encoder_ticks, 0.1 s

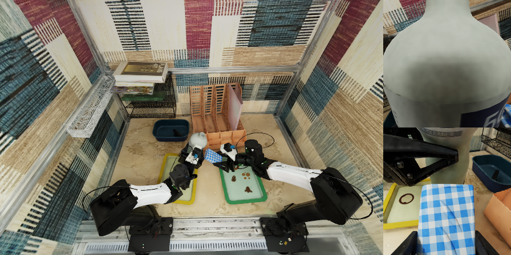R joints 32 80 36 21 -41 -16, 265 -12 165, 24 92 -30, 97 -25 -1, 59. L joints -52 70 19 57 -36 24, 293 100 229, 96 -27 6, -23 -91 -34, 66. Camera -160 91 882, 66 3 -75, 1 -100 -3
2412,2960,2457,2289,1581,1862,59,1461,2846,2264,2699,1643,2319,66

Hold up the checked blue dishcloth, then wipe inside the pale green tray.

2412,2960,2457,2289,1581,1862,18,1483,2858,2230,2740,1635,2199,26
